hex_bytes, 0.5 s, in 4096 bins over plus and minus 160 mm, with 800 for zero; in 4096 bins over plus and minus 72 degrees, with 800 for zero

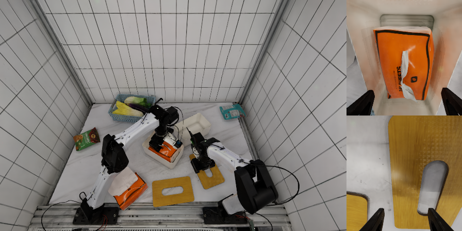R 147 841 344, 0 100 1, 94 0 35, 61. L -63 764 455, 0 100 0, -52 0 -85, 89. Camera 885, 0 76 65, 100 0 0

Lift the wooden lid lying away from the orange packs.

7F67FD8CF8087FB80B5B68007FF80E7FF7FC8030E7
